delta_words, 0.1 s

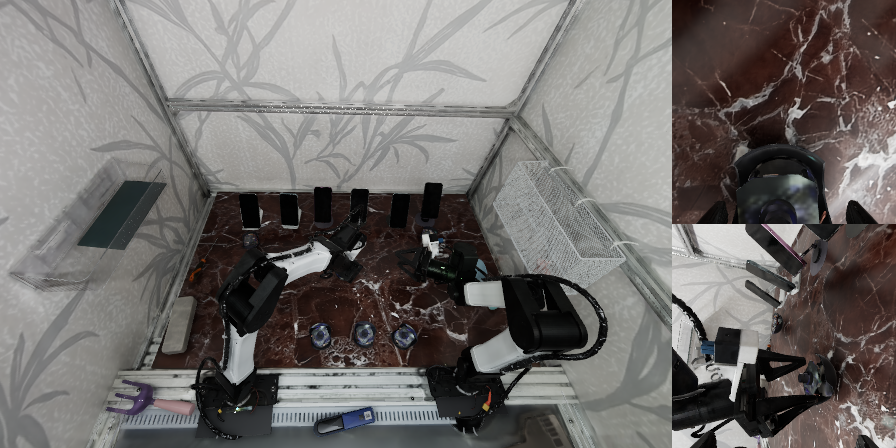R 223 735 456, -86 21 46, 28 96 9, 73. L 59 806 464, 28 90 33, 76 0 -65, 66. Camera 854, 2 78 63, 100 -3 0

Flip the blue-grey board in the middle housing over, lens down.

R right 0 tipaway 0 close 1 L close 5
